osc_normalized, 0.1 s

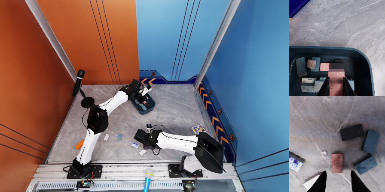R 156 -98 49, 32 2 -95, 10 -99 1, 42. L 487 -69 113, 36 -54 -76, -83 -55 -1, 21. Camera -126 -61 874, 64 0 -76, -1 -100 -1

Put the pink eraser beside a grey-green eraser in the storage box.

[0.000, 0.000, 0.000, 0.000, 0.000, 0.000, 0.10, 0.000, 0.000, 0.000, -0.005, 0.001, 0.000, 0.82]
